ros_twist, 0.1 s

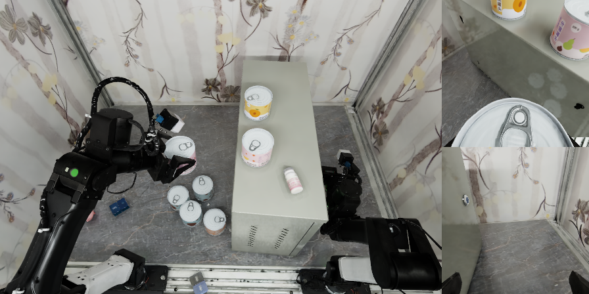R 355 -327 163, 99 -12 -8, -12 -99 -3, 94. L 230 133 386, 46 -69 -56, -81 -59 6, 74. Camera -118 14 926, 56 3 -83, 3 -100 -2

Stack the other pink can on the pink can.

right_twist: {linear: {x: 0.000, y: 0.000, z: 0.000}, angular: {x: 0.00, y: 0.00, z: 0.00}}
right_gripper: {position: 0.094}
left_twist: {linear: {x: -0.033, y: -0.164, z: 0.164}, angular: {x: 0.00, y: -0.04, z: -0.17}}
left_gripper: {position: 0.059}
